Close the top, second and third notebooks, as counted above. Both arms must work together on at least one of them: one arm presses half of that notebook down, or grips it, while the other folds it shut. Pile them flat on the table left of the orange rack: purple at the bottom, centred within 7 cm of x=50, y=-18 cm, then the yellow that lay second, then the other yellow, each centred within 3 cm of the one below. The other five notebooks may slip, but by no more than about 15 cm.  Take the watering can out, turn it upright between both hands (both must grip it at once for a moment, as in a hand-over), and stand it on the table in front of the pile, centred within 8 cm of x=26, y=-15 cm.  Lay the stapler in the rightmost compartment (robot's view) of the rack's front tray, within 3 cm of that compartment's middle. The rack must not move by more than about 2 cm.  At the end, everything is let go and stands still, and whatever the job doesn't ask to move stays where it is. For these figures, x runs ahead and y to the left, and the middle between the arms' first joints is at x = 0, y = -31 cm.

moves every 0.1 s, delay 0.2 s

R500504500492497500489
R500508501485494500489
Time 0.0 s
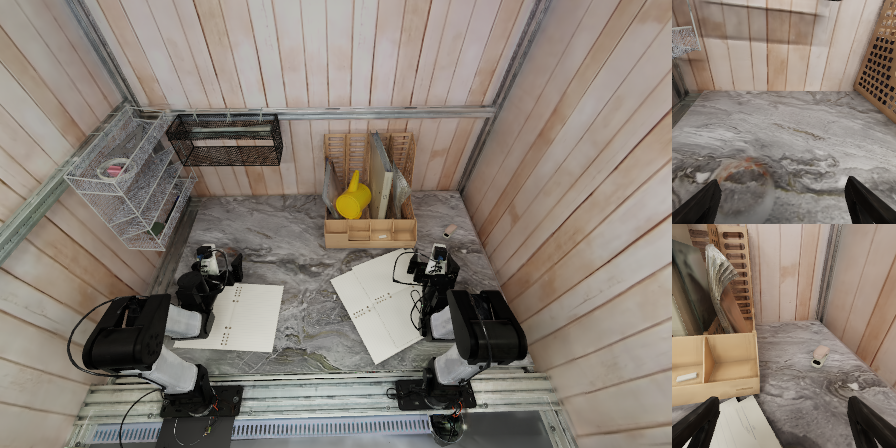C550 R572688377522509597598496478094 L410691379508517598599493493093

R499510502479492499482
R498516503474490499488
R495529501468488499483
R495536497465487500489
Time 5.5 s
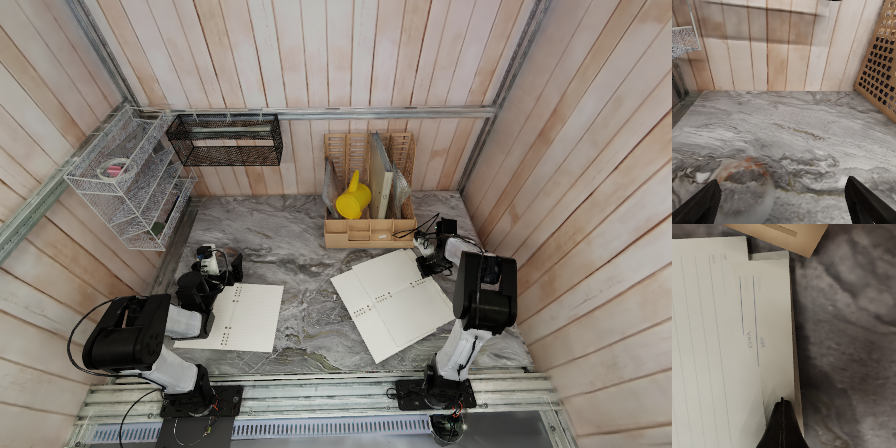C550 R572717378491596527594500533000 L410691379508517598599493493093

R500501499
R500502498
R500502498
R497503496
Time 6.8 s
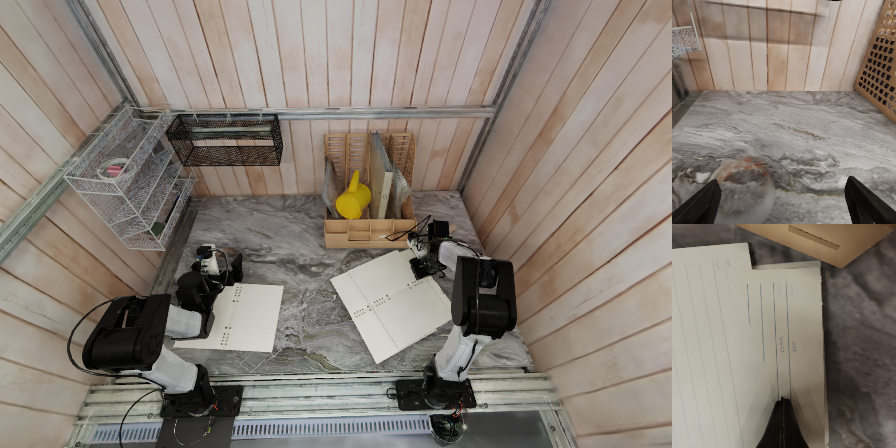C550 R565716377491595530594498535000 L410691379508517598599493493093

R474504476496502501500
R474506475495502501500
R475507475495503501500
R479507476495503501500
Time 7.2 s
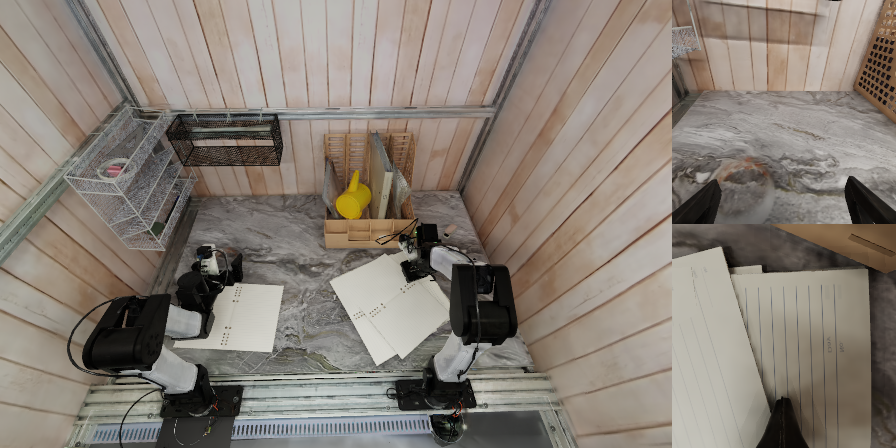C550 R557715374491595531594497535000 L410691379508517598599493493093

R483507477495503501500
R489507480495502501500
R490506480495502501500
R490506480495501501500
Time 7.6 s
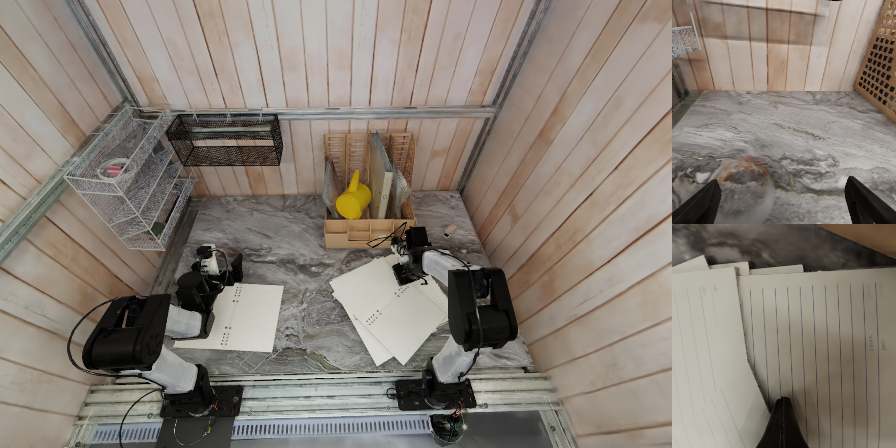C550 R552715372492595531594497534000 L410691379508517598599493493093

R488507479495501501500
R488507479495501501500
R488506479495501501500
R490507480495501501500
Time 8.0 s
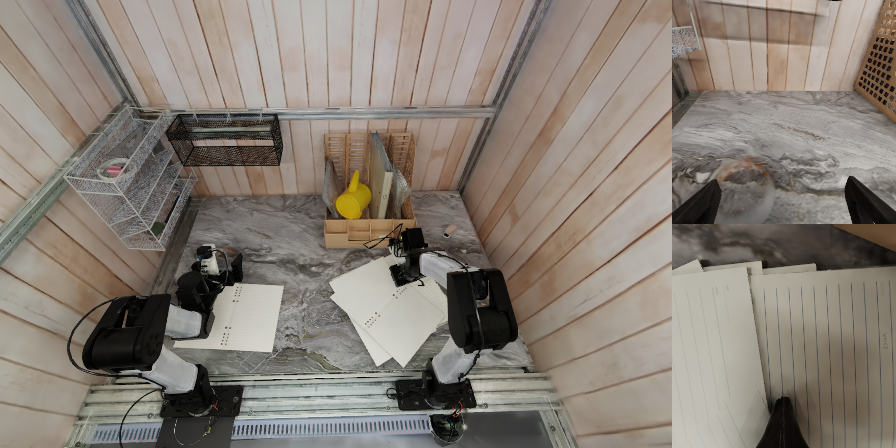C550 R549715371492595531594497533000 L410691379508517598599493493093

R493506481495501501500
R495506482495501501500
R496506482495500501500
R496506482495500501500
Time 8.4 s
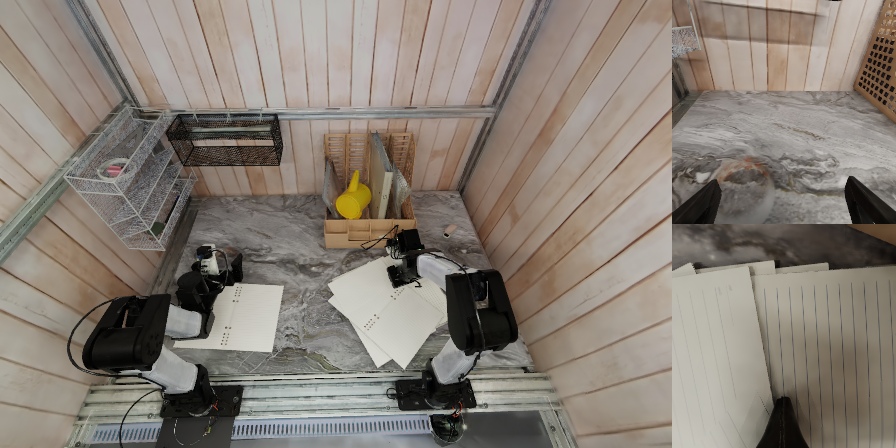C550 R548715370492595531594497533000 L410691379508517598599493493093

R496506482495500501500
R496506484495500501500
R498506485495500501500
R498506486495500501500
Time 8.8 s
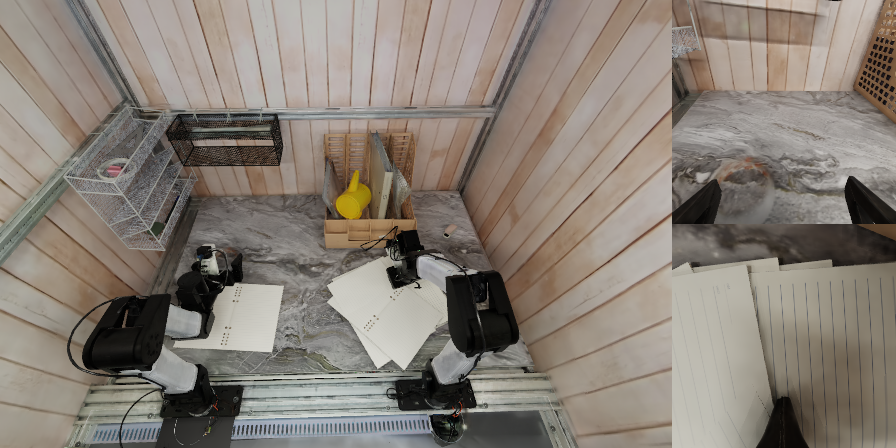C550 R547715369492595532595497532000 L410691379508517598599493493093

R499506487495499501500
R499506488495499501500
R499506488495499501500
R499506489495499501500
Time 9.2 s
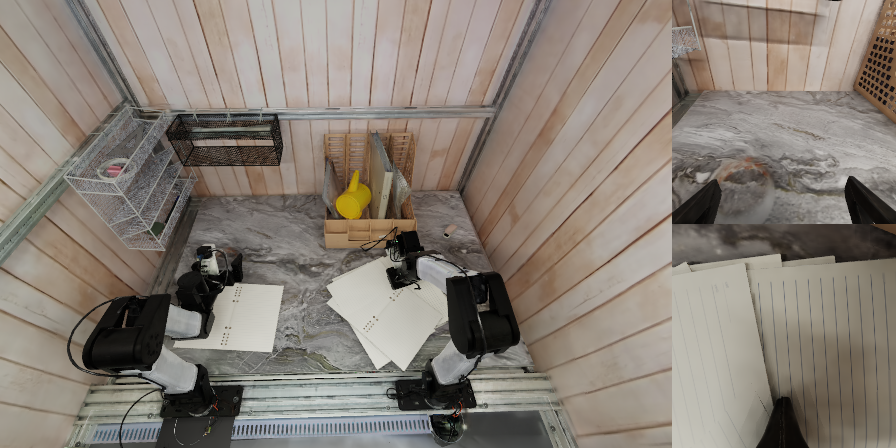C550 R547715369492595531595497532000 L410691379508517598599493493093

R500501489495499500500
R501496490495499500500
R502491490495499500500
R503486493496499500500
R511471502
R518456512
R526449525506503500514
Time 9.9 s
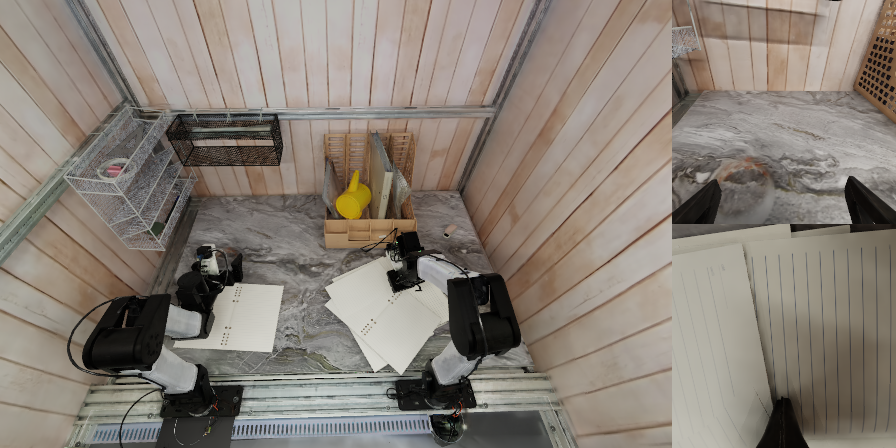C550 R547715363491597523594501533000 L410691379508517598599493493093

R531448533509506499506
R535461538510511498506
R537471541510515497500
R528482535509512497500
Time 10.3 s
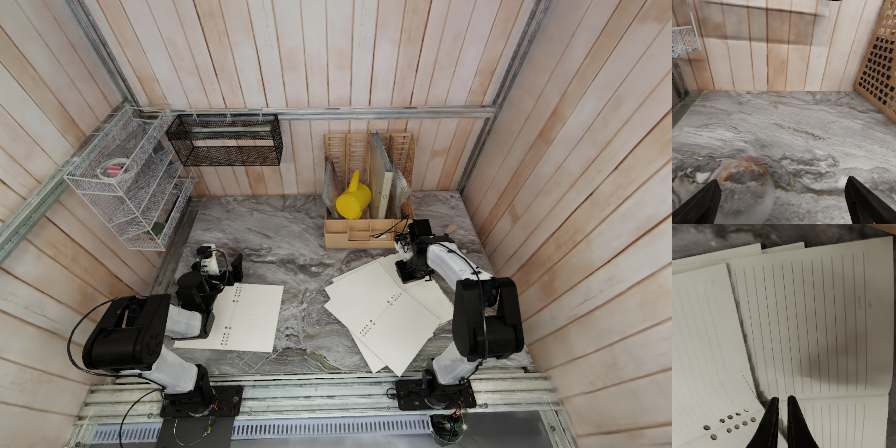C550 R554703368491597522596502527004 L410691379508517598599493493093

R530489538509515496508
R534490543510519495508
R534488543511518494505
R538487549513521494507
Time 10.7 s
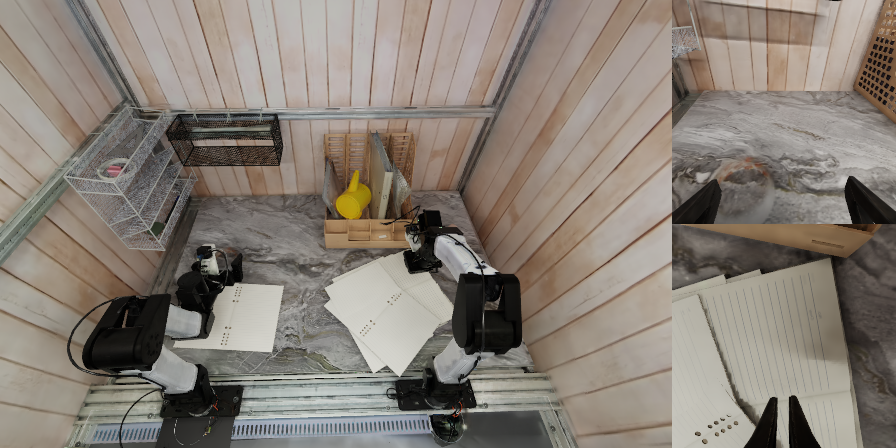C550 R560702373493597523599503515014 L410691379508517598599493493093

R541486552515523493507
R537485549515520493500
R541485551515522493508
R543484553515524492508
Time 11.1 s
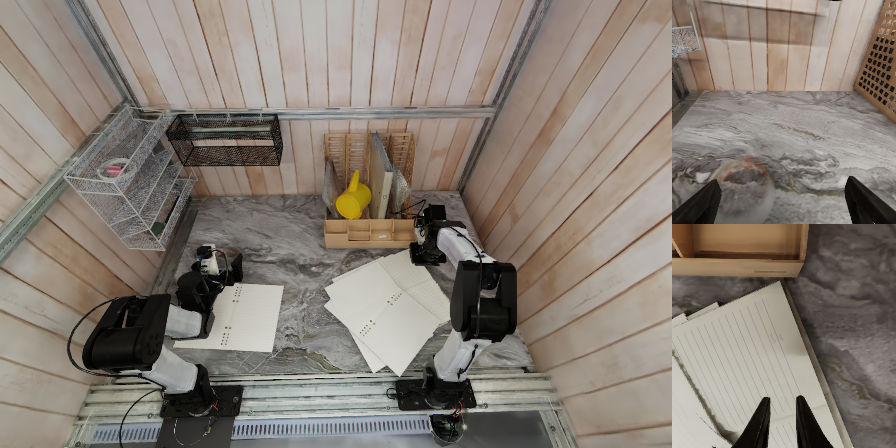C550 R567704381500597525600501497020 L410691379508517598599493493093

R539484550515521493500
R542485550515522492507
R545485550514524492507
R541483547514521492500
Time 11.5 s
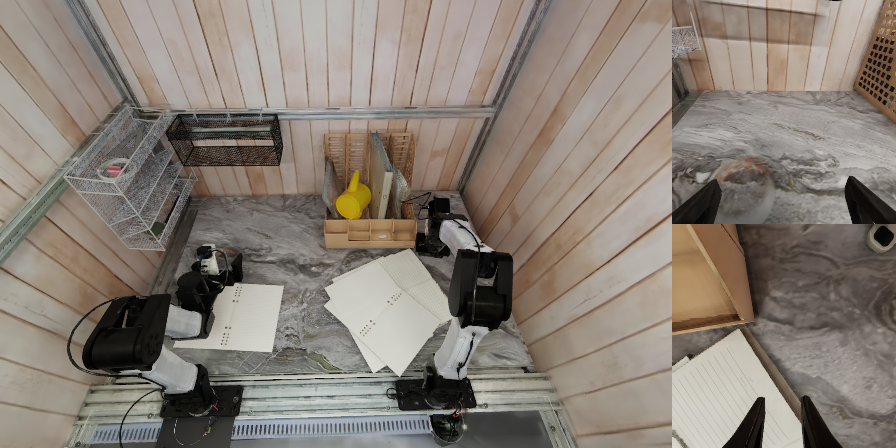C550 R573704388506596528598499480031 L410691379508517598599493493093

R545484548514523492507
R546485547514524492507
R542484544513521492500
R544486541512522492508
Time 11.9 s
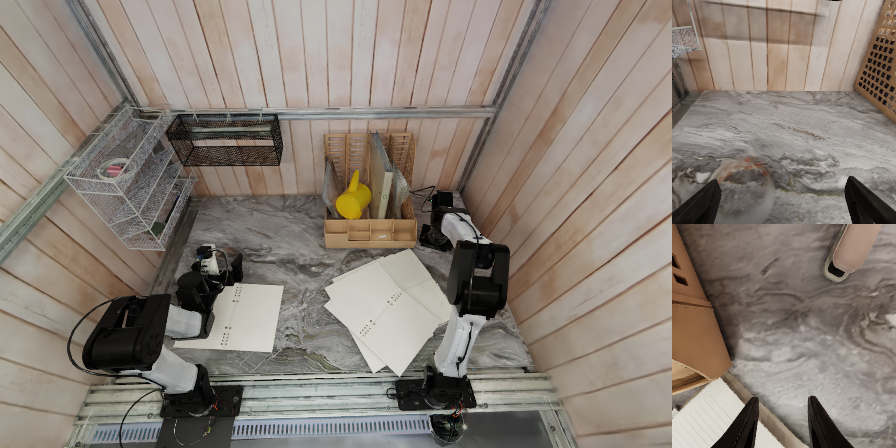C550 R581704398514594530592499462040 L410691379508517598599493493093

R543485538511522492508
R543485539511521492500
R537486530510517492500
R534487524509515492507
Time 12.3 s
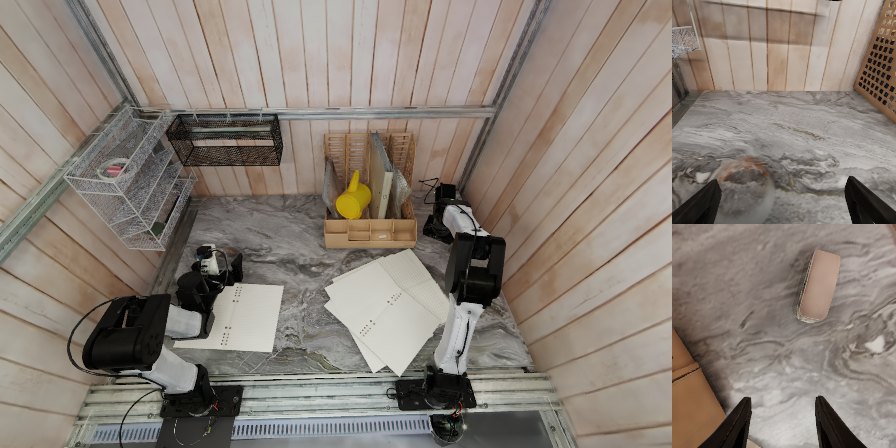C550 R588704408521593531585499447048 L410691379508517598599493493093

R532486522508514492507
R532485526509513492500
R532486524509513492500
R530487521508512492500
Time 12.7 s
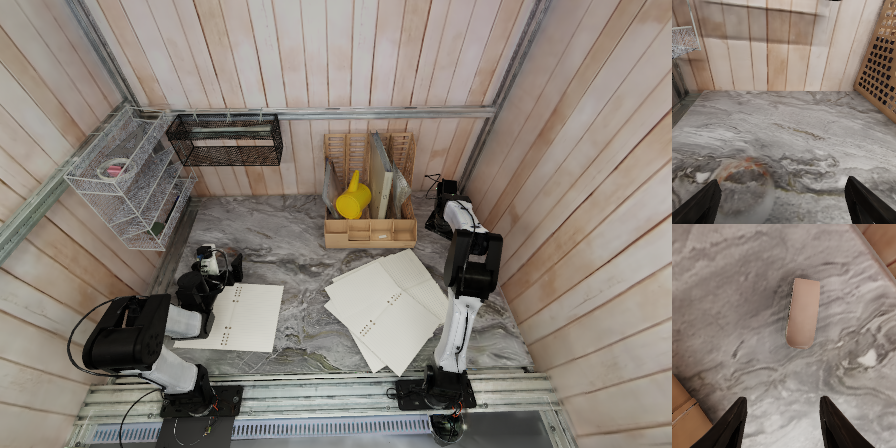C550 R591705411525592530579499439054 L410691379508517598599493493093

R530487520508511493500
R529486521508510492500
R529486520508510492500
R528486519508509492500
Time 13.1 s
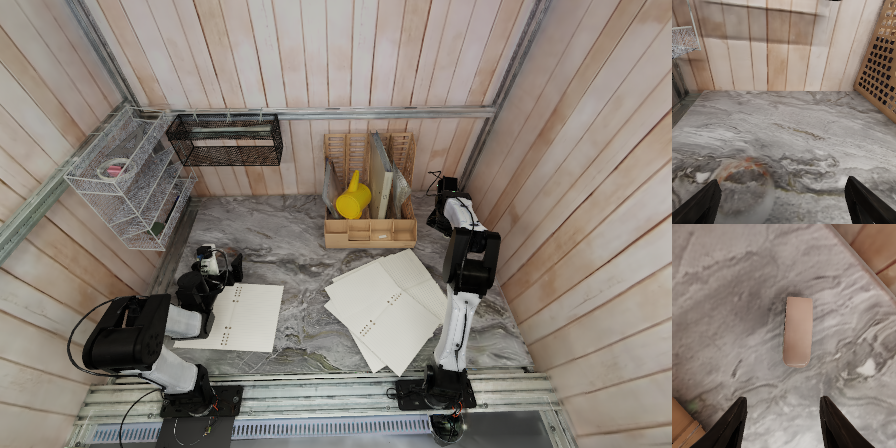C550 R594705414527592529575499433054 L410691379508517598599493493093

R526486517508508493500
R525486515508506493500
R524486514507505492500
R523486514507505492500
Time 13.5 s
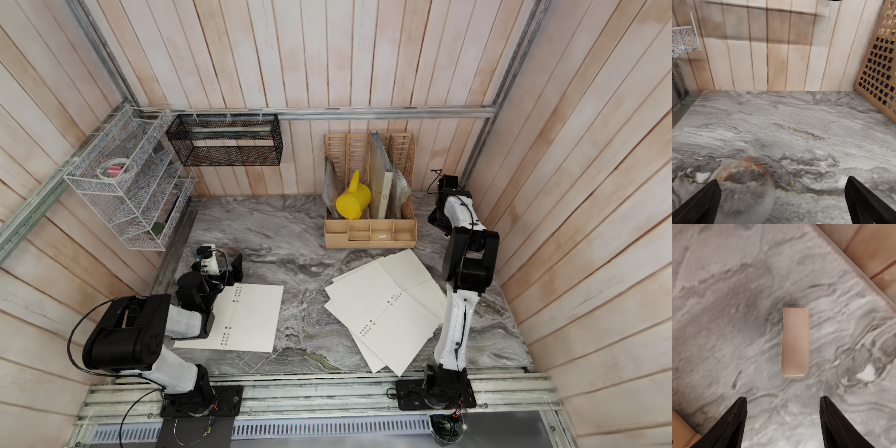C550 R595705415529592528572499431054 L410691379508517598599493493093

R522486515507505492500
R522486515508505493500
R519488513507504493500
R514491510506503495500
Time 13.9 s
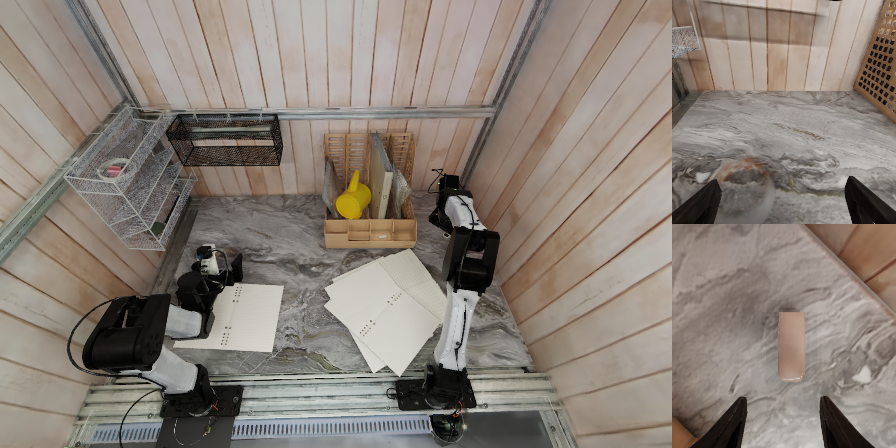C550 R597704416531590529571498429054 L410691379508517598599493493093

R507493508504501497500
R502496506503500499500
R500499503
R498502500
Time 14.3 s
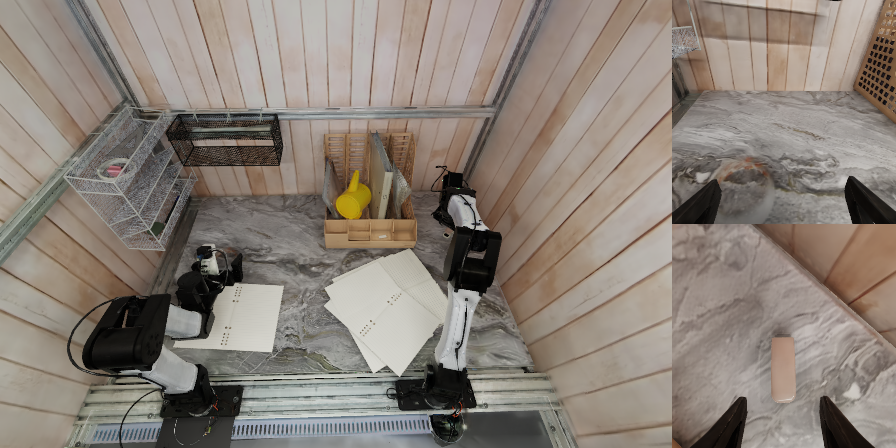C550 R601701418536587533569499427054 L410691379508517598599493493093

R498502499
R498502498
R498502498
R498502498
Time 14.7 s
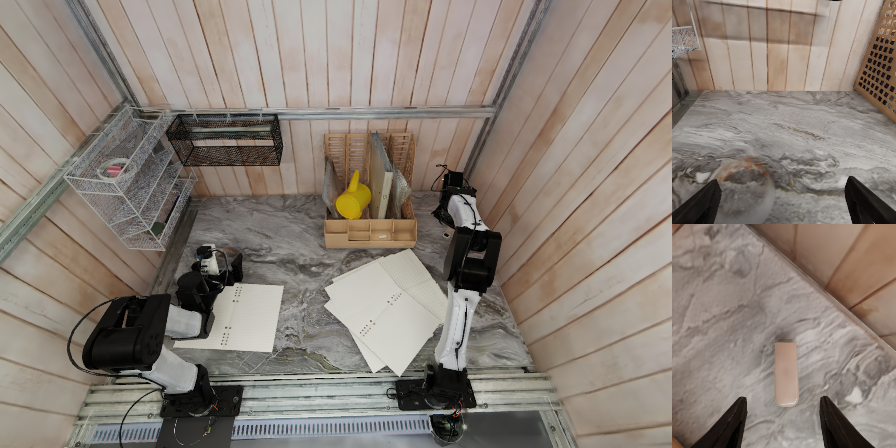C550 R601701419536587533569499427054 L410691379508517598599493493093

R498502498
R498502498
R498502498
R498502498
R498502498
R498502498
R499501499
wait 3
R505510504499499500500
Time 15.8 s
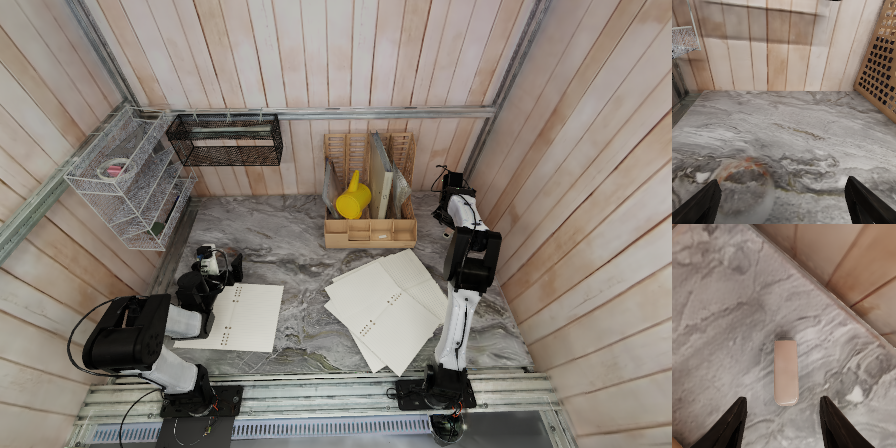C550 R601702419536587533569499427054 L410691379508517598599493493093

R511519508500498500500
R514527510500497500500
R515526512501497499500
R512519512502497499500
R506515511503497498496
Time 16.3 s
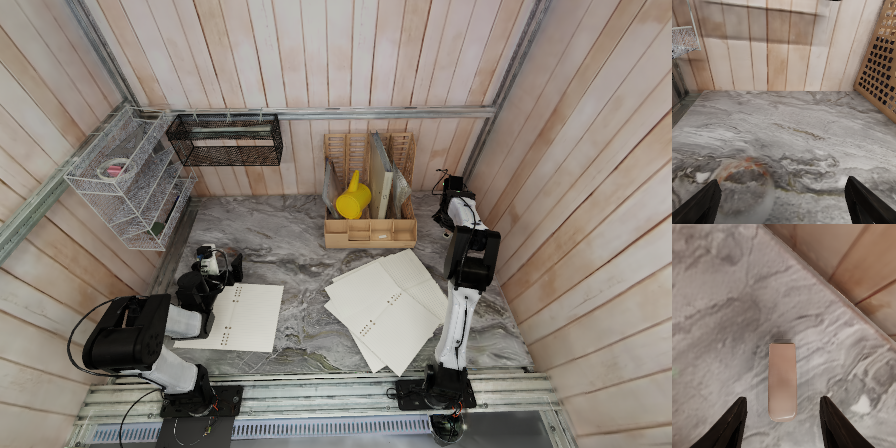C550 R604709419534589531569498428054 L410691379508517598599493493093

R503513509503498498500
R503512507503499499500
R502512506
R502512506
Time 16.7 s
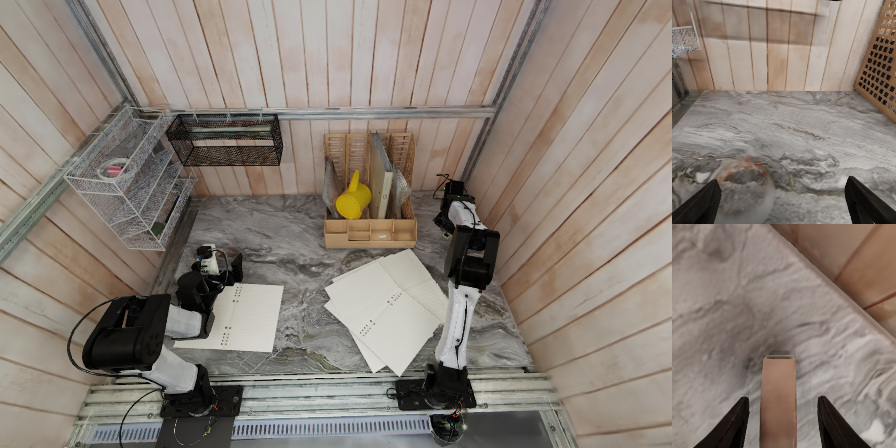C550 R605713420534588532570498429051 L410691379508517598599493493093

R502511505
R503509505
R502508504501499499493
R502508504501499499493
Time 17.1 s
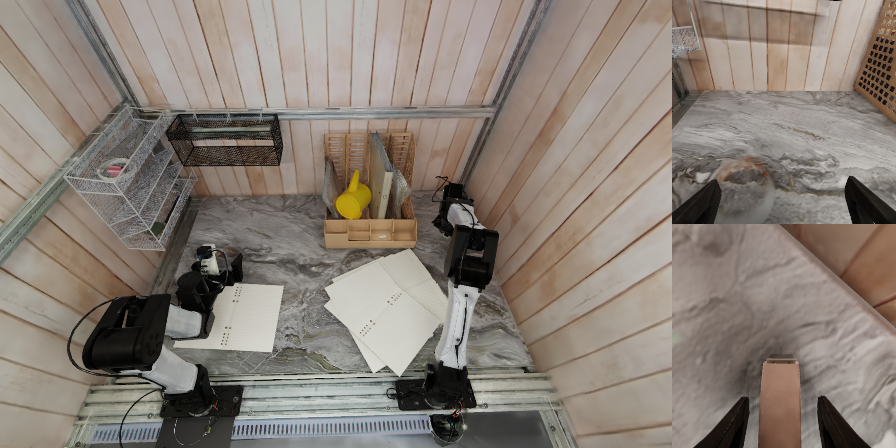C550 R605716421534588533570499429051 L410691379508517598599493493093

R502507504501499499486
R502506503501499499489
R502505503501499499494
R502504503
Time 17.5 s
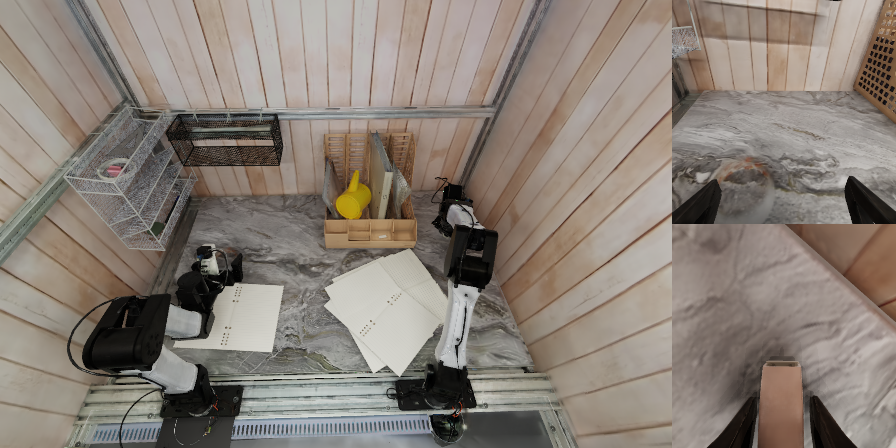C550 R605717421534588533571499429034 L410691379508517598599493493093

R502503503
R502503503
R502503502500499499479
R502503501500500499479
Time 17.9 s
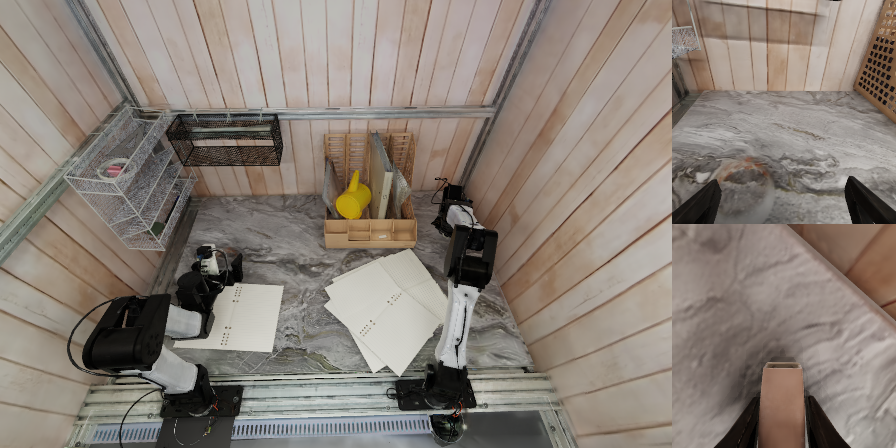C550 R605717421534588534571499429034 L410691379508517598599493493093

R501503500500500500488
R501503499499500500489
R501503499499500500489
R501503499499500500489
